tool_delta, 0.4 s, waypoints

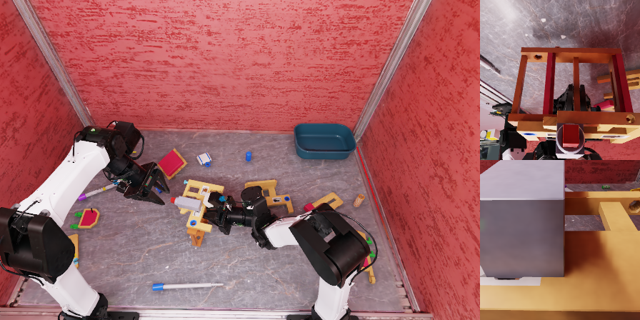R -95 763 410, -94 26 24, 22 -8 97, 8. L -200 668 408, 57 81 -10, 24 -5 97, 31. Camera 872, 2 78 63, 100 -2 0

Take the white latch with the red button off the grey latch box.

R500500500500500500492 L499507528497500501499
